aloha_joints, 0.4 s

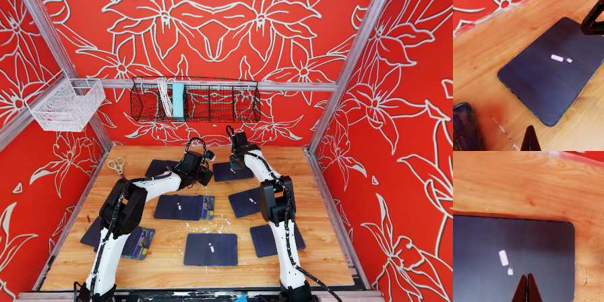R joints 16 138 124 -45 5 2, 571 -157 68, 50 4 -86, 19 -98 7, 0. L joints -29 131 95 -6 6 6, 518 -13 61, 61 -46 -65, -61 -79 -1, 0. Camera -120 -68 860, 70 -2 -71, -1 -100 3
[-0.511, 2.285, 1.662, -0.107, 0.107, 0.098, 0.00, 0.287, 2.417, 2.156, -0.779, 0.090, 0.033, 0.00]

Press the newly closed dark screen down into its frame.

[-0.510, 2.299, 1.670, -0.123, 0.105, 0.093, 0.00, 0.323, 2.365, 2.009, -0.600, 0.041, 0.142, 0.00]
